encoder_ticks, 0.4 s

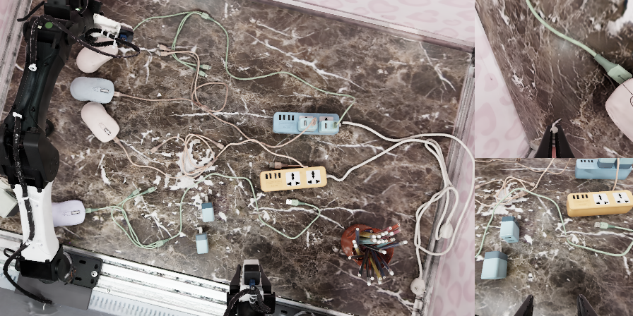R joints 91 57 33 -54 43 72, 113 -138 109, 67 17 -72, 25 -97 1, 44. L joints 6 146 132 -46 5 104, 609 356 54, 48 -2 -88, -87 15 -48, 6. Camera 305 -52 1169, 4 0 -100, 24 -97 1
3079,2694,2418,1438,2533,2862,44,2112,3714,3544,1525,2102,3229,6

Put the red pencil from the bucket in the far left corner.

3079,2694,2418,1438,2533,2862,44,2120,3743,3546,1537,2110,3227,0
